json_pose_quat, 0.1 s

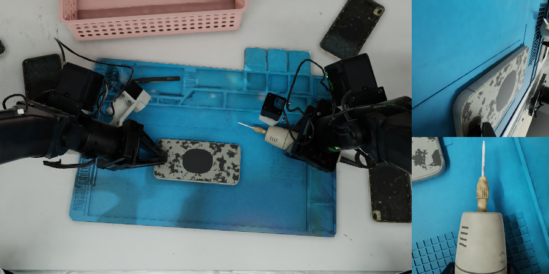R 268 -161 29, 16 41 -90, 93 -37 0, 35. L 243 71 21, -10 -80 -59, -6 -58 81, 0. Camera -5 -6 859, 32 0 -95, 0 -100 0
{"right": {"position": [0.268, -0.161, 0.029], "rotation": [0.128, -0.807, -0.545, -0.188], "gripper": 0.035}, "left": {"position": [0.243, 0.071, 0.021], "rotation": [0.454, 0.889, -0.047, -0.031], "gripper": 0.000}}

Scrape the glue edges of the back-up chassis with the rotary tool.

{"right": {"position": [0.271, -0.155, 0.023], "rotation": [0.144, -0.798, -0.552, -0.195], "gripper": 0.000}, "left": {"position": [0.247, 0.074, 0.015], "rotation": [0.437, 0.898, -0.041, -0.025]}}
